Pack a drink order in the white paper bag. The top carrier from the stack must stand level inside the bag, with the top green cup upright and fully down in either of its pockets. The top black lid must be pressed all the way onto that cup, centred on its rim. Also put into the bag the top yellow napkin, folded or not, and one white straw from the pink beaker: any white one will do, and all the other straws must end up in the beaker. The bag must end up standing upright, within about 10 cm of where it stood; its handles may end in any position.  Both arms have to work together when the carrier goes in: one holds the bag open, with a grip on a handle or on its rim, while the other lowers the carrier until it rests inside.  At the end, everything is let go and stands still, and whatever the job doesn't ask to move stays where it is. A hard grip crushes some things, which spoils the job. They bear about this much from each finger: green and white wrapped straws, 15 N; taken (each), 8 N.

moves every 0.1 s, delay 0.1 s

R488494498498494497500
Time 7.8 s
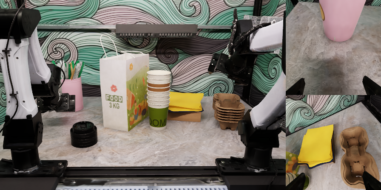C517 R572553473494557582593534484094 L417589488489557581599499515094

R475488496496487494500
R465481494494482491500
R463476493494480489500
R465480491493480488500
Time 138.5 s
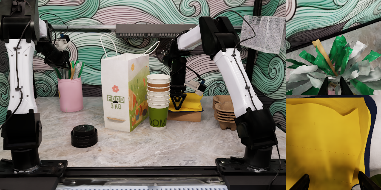C517 R537591503501600507487507401071 L417554529528563572593499464017

R501503494497500499460 L500500498500500500495
R503503495497501499460 L499500498
R503504498498501499465 L499500498
R505507503500501499486 L499500498
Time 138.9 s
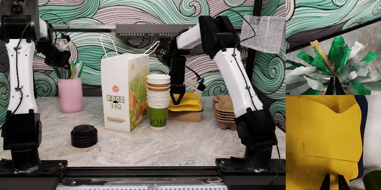C517 R536590501500600505489505401012 L417554529529563572593499464005

R506505505501501499492 L499500498
R505504505501501499492 L500500498
R505504504501501499492 L499500498
R505504504 L500500498
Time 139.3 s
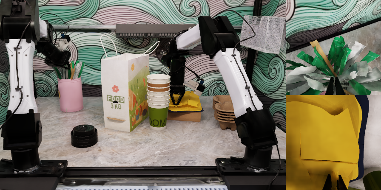C517 R536590501500600505489505401009 L417554529529563572593499464005

R505504504 L500500498
R505504505 L500500498
R505504505 L500500498
R505492505 L501486500
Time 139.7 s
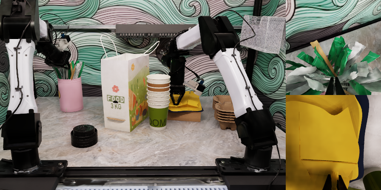C517 R536590501500600505489505401009 L417554529529562573593499464005

R504479505 L502472502
R504464506503501500492 L501459505
R505450507506501501492 L501451508
R505433509513501503492 L501454504500500499500
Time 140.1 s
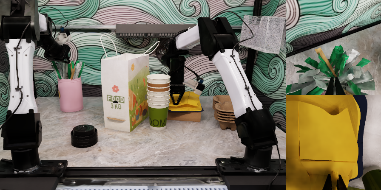C517 R535588501500600503489503401009 L417541531528560575593501464005

R505420511519501505492 L501465499497500498500
R505428509518501505492 L501488497494500497500
R506417512523501507492 L498486493497500496500
R506413512525501507492 L495479488501500494500
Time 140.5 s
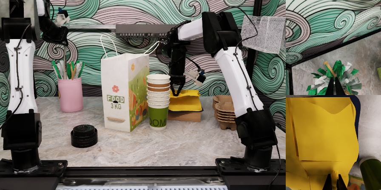C517 R535578502498599510489510401009 L417528530528557577593503464005

R506428511521501506492 L497481490502501495500
R507423512524501507492 L495462486507501495500
R508419514526501508492 L495447481512501494500
R508428513523501507492 L498453483511502495500
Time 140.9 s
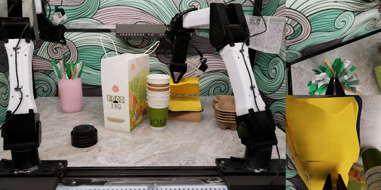C517 R535565503493597523488522403009 L415525528529556578594499465005

R508440510519501505492 L497452481512502495500
R507454508515501503492 L498457482511502495500
R506461508513501502492 L498465484509502494500
R506462508512501502492 L496462481511502494500
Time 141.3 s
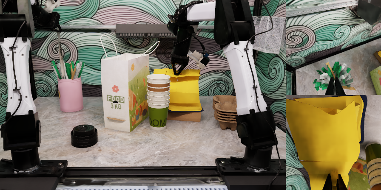C517 R535557504490595530487529405009 L412511521531545584594499465005

R507462507512501502492 L497460480512502495500
R506464507511501502492 L497460480512502495500
R506469505510501502492 L500467486510502496500
R504480504507501501492 L501472489508502497500
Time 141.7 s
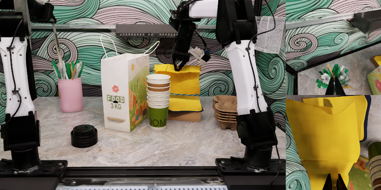C517 R536549506487592538485536408009 L410501515533535588594499466005

R502494502 L500478490507502497500
R501504502 L499481491506502497500
R500507501 L498480490506502497500
R500507501 L500480491506502498500
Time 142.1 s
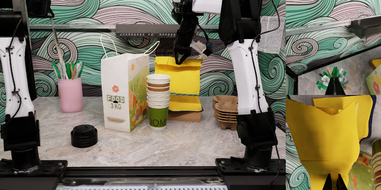C517 R537546506487590541485539409009 L410498513534532589594498465005

R499507501 L501481492506502498500
R499507501 L501483493505501499500
R499507500 L500484493505501499500
R499507500 L499484493505501499500
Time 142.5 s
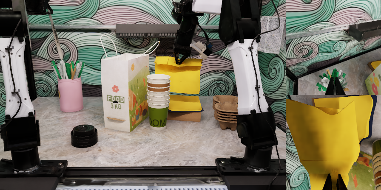C517 R537546506487590541485540409009 L410494511534528590594498465005

R499506500 L499486494504501499500
R500506500 L500489496503501499500
R500505500 L501491497503501499500
R500502499 L501492497503501499500
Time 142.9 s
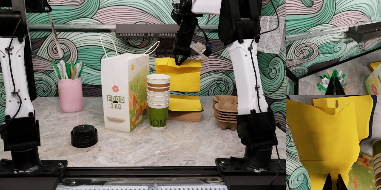C517 R537548506488591541485539409009 L409493510534526590594498465005

L501492498
L501492498
L501492498
L501493498
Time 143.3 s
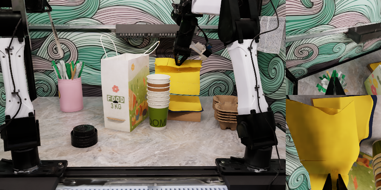C517 R537548506488591540485539409009 L409492510535525590593498464005

L500495498
L500497499
hold
hold
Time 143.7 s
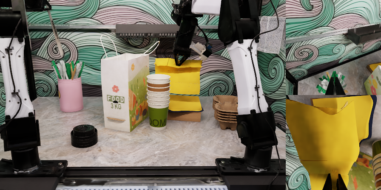C517 R537548506488591540485539409009 L409491510536524590593498464005

hold
hold
hold
hold
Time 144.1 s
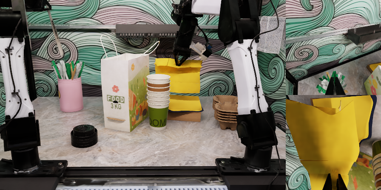C517 R537548506488591540485538409009 L409491510536524590593498464005

hold
hold
hold
hold
